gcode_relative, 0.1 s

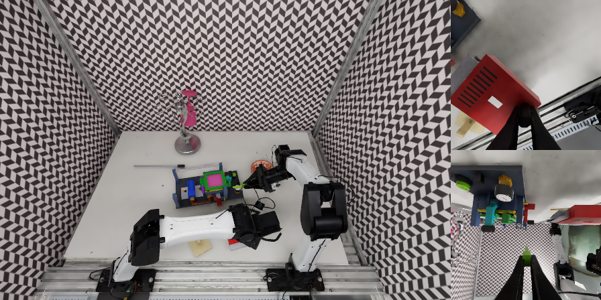R 307 -142 153, -7 87 -49, -99 -11 -6, 11. L 131 -136 91, 22 -12 -97, -50 -86 -1, 16. Camera -107 -60 880, 63 0 -77, 0 -100 -1

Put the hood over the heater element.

T1 G91 G1 X0.0 Y0.0 Z0.0 A0.0 B0.0 C0.0 S0.0
T2 G91 G1 X0.0 Y0.0 Z0.0 A0.0 B0.0 C0.0 S4.0
